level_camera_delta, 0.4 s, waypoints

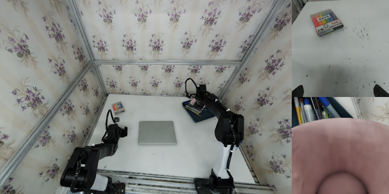R 419 723 631, 35 78 52, 51 -62 60, 86. L -224 786 460, -3 51 86, 100 7 0, 95. Camera 862, -2 71 70, 100 3 0

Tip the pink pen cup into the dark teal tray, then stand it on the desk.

R439490518532501542494 L500500500
